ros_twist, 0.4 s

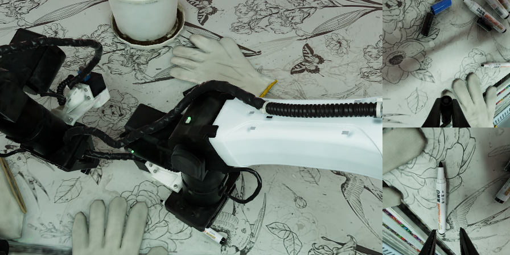R 124 -5 54, -2 -2 -100, 87 -49 -1, 29. L 184 181 84, 7 -40 -91, -42 -85 34, 13. Camera -108 -5 703, 51 4 -86, 7 -100 0

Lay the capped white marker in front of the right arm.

right_twist: {linear: {x: -0.001, y: 0.003, z: -0.012}, angular: {x: 0.01, y: -0.02, z: -0.01}}
right_gripper: {position: 0.028}
left_twist: {linear: {x: 0.000, y: 0.000, z: 0.000}, angular: {x: 0.00, y: 0.00, z: 0.00}}
left_gripper: {position: 0.000}
